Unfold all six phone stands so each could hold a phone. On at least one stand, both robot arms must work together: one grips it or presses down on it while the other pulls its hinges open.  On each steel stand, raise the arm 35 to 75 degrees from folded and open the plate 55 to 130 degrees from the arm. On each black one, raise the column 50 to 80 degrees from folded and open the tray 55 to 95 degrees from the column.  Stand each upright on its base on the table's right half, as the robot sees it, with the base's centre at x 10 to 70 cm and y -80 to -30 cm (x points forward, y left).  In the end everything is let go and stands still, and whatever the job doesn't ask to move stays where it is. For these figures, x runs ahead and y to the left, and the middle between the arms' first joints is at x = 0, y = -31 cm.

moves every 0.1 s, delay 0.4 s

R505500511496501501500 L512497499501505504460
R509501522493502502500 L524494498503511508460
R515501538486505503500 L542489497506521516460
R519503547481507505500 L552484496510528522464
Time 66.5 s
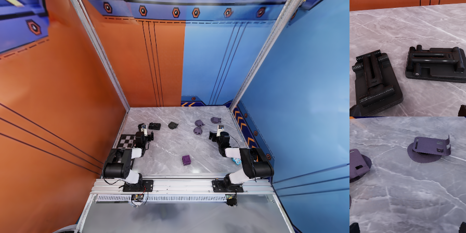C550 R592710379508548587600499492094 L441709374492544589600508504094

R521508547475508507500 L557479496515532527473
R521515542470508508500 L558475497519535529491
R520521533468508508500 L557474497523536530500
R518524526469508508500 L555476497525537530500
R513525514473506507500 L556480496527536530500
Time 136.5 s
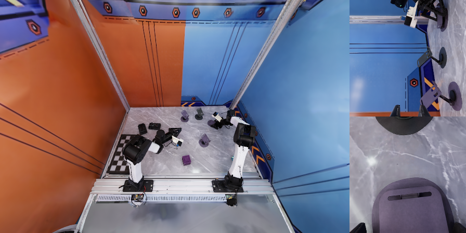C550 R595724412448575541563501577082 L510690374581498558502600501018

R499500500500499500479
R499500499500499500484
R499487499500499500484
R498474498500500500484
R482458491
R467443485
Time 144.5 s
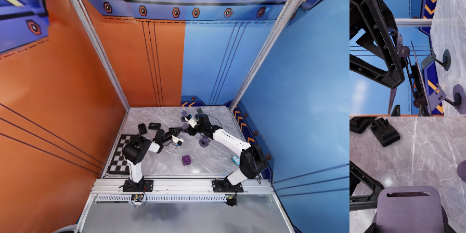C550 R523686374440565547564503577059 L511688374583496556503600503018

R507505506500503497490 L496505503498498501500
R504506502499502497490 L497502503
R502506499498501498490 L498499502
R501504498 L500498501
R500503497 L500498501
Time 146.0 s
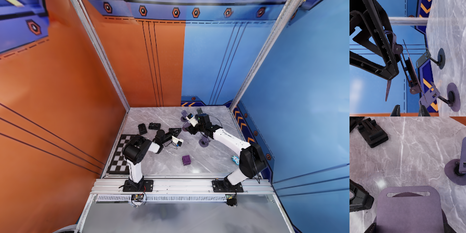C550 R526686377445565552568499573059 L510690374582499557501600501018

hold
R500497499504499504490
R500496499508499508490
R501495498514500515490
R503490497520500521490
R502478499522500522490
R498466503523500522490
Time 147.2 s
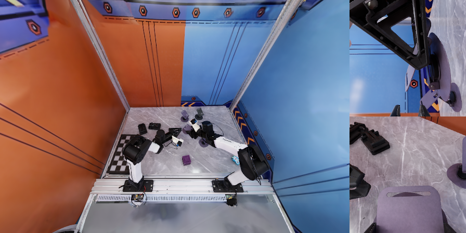C550 R527691376435545561568501573059 L510690374582498557502600501018

R502487496504500504490
R502489498503500503490
R501492499
R501497500
hold
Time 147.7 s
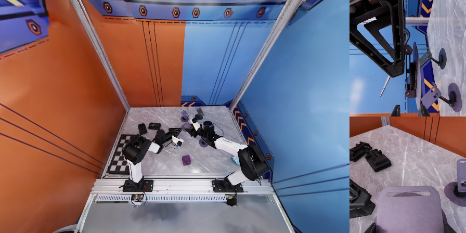C550 R526685377432537563568500574059 L510690374582498557502600501018

R500503499
R500503500
R500503500
hold
hold
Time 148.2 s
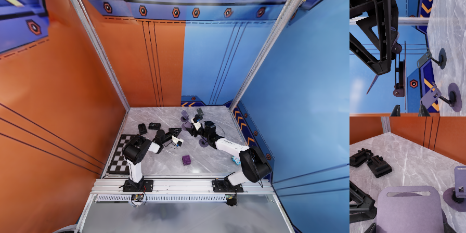C550 R527683377431534564568499574059 L510690374582498557502600501018

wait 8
R493502494
R485502488
R483501487
R483498488
R492494495502503501490
R499493500502504501490
R502492502502503501490
R502492501502502501490
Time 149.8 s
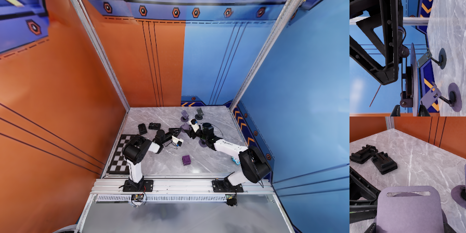C550 R521685373429536561566500575059 L510690374582498557502600501018

R501492501502502501490
R501492501502502501490
R501492501
R500494500
R499497499
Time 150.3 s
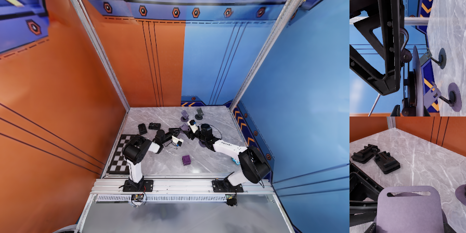C550 R521685373431536563567500574059 L510690374582498557502600501018

R498499499
hold
hold
hold
hold
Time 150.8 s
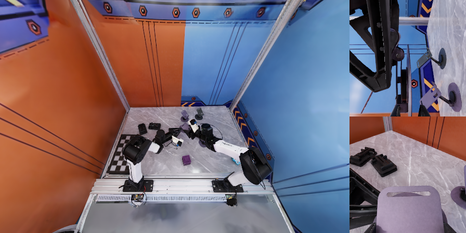C550 R521684373432535565569499573059 L510690374582498557502600501018

L500500501500500500482
L501500501500500500482
R500490500 L500500501500500500495
R500482499
R501466499502500500490
R500452501503500501490 L500503501
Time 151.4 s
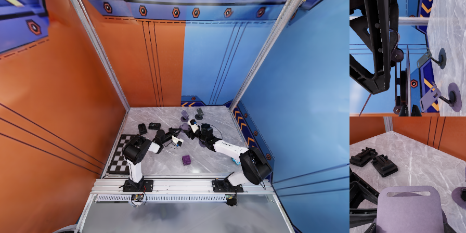C550 R521683373432534565569501573059 L510690374582498557502600502003

R499439502505499503490 L499506502
R498429502507499506490 L498508502497498502499
R489434510510499510490 L497509502497498502499
R480440517513499513490 L495511503497497502499
R477451522513500515490 L494514504496497503499
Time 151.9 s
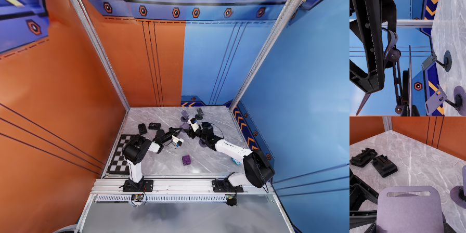C550 R522677372433537564569500572059 L511687374583495556504600504002

R476459525513500515490 L494516504496497503499
R481462519511500514490 L498516499496499503499
R486460513511499512490 L503514494497502503499
R493469505511499511490 L505511493498503502499
R498478502511499510490 L506509494498504502499
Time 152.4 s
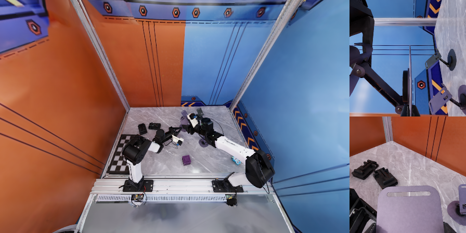C550 R517670377432531566569499572059 L509686375581494559504600504002

R501490498511499510490 L505509494498503502499
R504499496509499508490 L505508495498503502499
R502494498509498506490 L503502496
R499486500510498504490 L502496499
R497483501510497502490 L500492501
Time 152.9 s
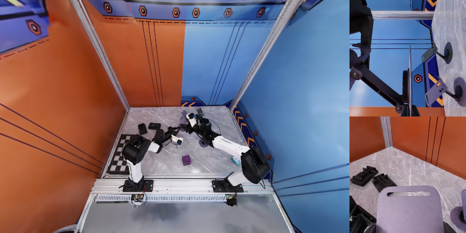C550 R517672377431527567570502571059 L509689375580496560502600503002

R497483502509497502490 L500492501
R497483502509497502490 L500493501
R496483502509497502490 L500493501
R496484501508497501490 L500493501
R496486501507498501490 L500495501
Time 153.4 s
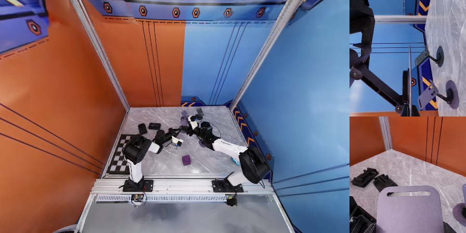C550 R518674376431524568571504571059 L509691374581499558500600501002

R497489502506499501490 L500498500
R498492502504499500490
R498495502
R499498502 L500503499
R499498502 L501503499
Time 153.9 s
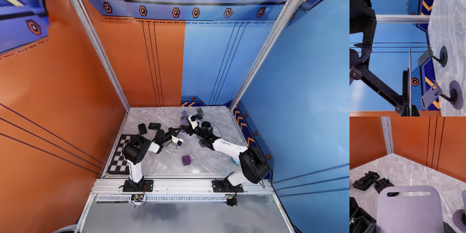C550 R517671376429519568569501572059 L509689375581497559502600503002

R499498502 L501503500
R499498501 L500503499
L501503499
L501503499
L501503499
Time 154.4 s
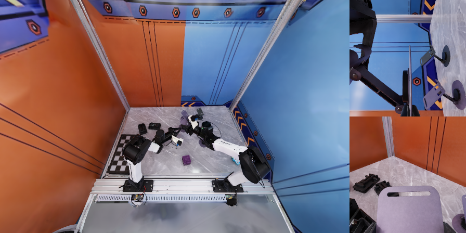C550 R517671377428518568569501573059 L509689375581496559502600503002

L501504499
L500504499
L500504499
R501501500 L501504500499500500517
R501501501 L501504500499500500517
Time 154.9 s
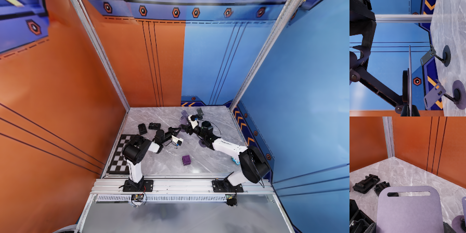C550 R517670377428517567568500573059 L509688375581496559503600503002

R511500508 L500501500500500500512
R523500515497502503490 L498495502503499498500
R541498524497502504490 L497494502503499498500
R557496533497503504490 L497495503503499498500
R566511534497503503490 L496498510495496497535
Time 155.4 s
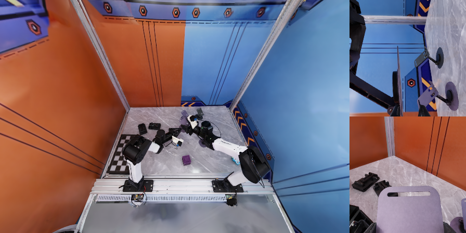C550 R516670376428518567567496574059 L510691374582500558500600499018

R562534526493500502490 L496494517489493494535
R553564517488496501490 L494489528479487489518
R551579513485495501490 L493485539471482486500
R551582510485495502490 L491483545465476483500
R551580508486496503490 L489483546462472482500
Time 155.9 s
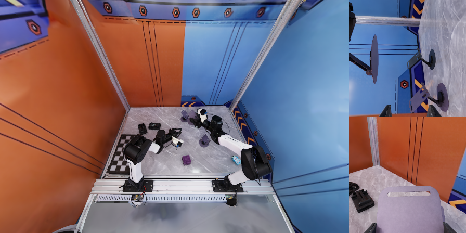C550 R539662391432508573573491568059 L510696373582507557499599489052

R545578505487496504490 L486484544461468481500
R540578503488496504490 L485484542462466481500
R525568499489495504490 L484484539464463481500
R513557495490496504490 L483485538465461482500
R502543491491496504490 L481490536467459482500
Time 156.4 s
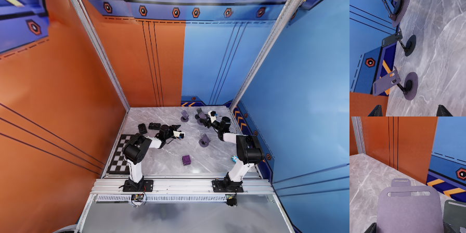C550 R563685401433511573573493568059 L509702383568529567519582445053

R497535489490497505490 L479496534467457483500
R498530489489498505490 L477504530469455484500
R499528489487498505490 L474507527470453486500
R499527489486499505490 L471505524474451487500
R499529489484499506490 L469502523478450488500
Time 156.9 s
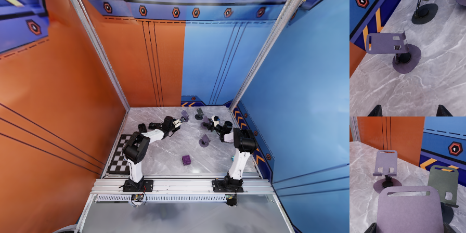C550 R570700404431511572571491569059 L506700393544553573560543432053

R499530489484499506490 L465501518482448490500
R499531489483500506490 L462501516484446492500
R499529490484500505490 L459501511488445494500
R499525491486500505490 L457500508491444496500
R499518493489500503490 L453501503496443499500
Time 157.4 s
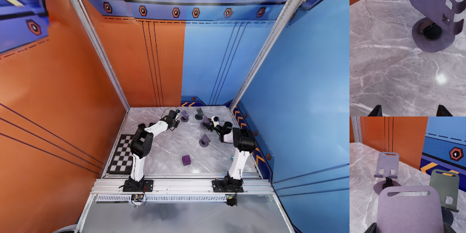C550 R570699404430509571570489570059 L501705399514577563593511466053

R499511496493500502490 L450500502499442502500
R500505498497500501490 L446500498503442505500
L444498496507442508500
L439498492511444511500
L438497491515447513500
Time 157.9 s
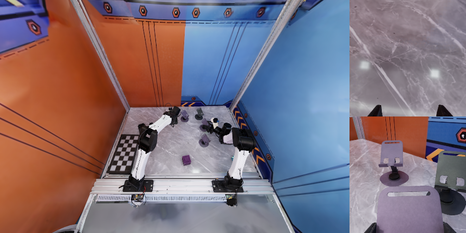C550 R569707401430515569570502571059 L493709401482587546596506527053

L443495491516456513500
L450492495517464513500
L465488501515477510500
L477486505512487508500
L486487508509494507500
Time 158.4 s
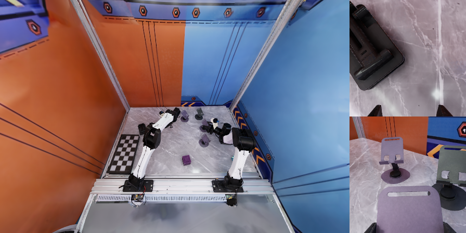C550 R569707401430516569570502571059 L477715399450582526560511580053

L489489508507497506500
L490489508506498506500
L491490508505499505500
L492491508504499504500
L494493507504500503500
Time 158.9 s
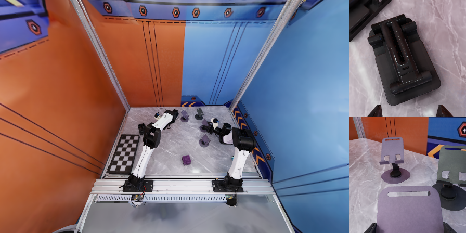C550 R569707401429516569570502571059 L471714398441577522543507590053

L496495505503500502500
L499498502
hold
hold
hold
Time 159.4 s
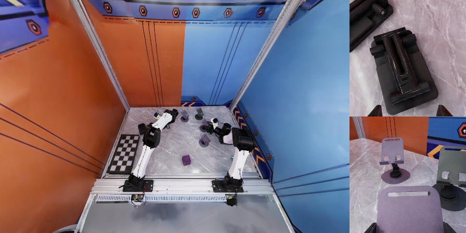C550 R569707401430515569570502571059 L468712400437574524541505591053

hold
hold
hold
L501498500
L501498500
